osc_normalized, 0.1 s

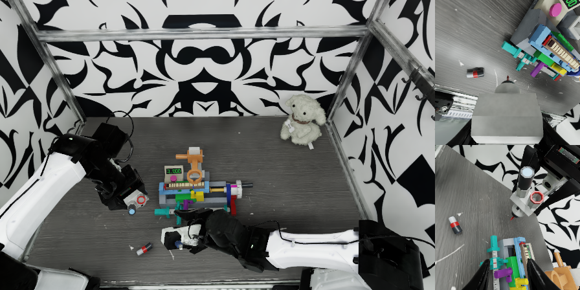R 164 58 186, 47 81 -35, 72 -13 68, 41. L 225 181 206, 3 -30 -95, 56 -79 26, 54. Camera -130 -47 861, 64 -1 -77, -1 -100 0

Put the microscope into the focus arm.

[0.000, 0.000, 0.000, 0.000, 0.000, 0.000, 0.09, 0.021, -0.050, -0.053, 0.007, 0.005, 0.001, 0.08]
